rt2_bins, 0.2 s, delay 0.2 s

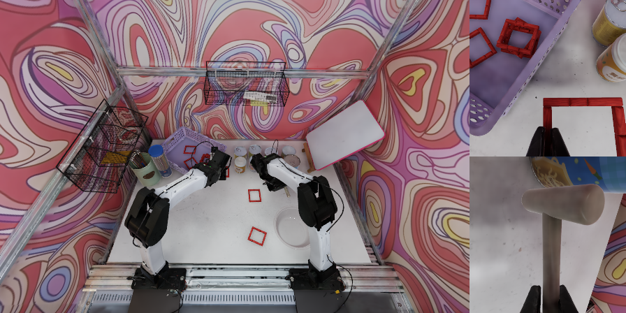R 374 -224 93, 18 -60 -78, 15 -77 62, 12. L 425 106 128, 63 4 -78, 4 -100 -3, 7. Camera -101 17 896, 63 0 -78, 0 -100 1

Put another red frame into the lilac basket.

0 128 128 128 128 128 128 255 144 142 131 129 126 133 255
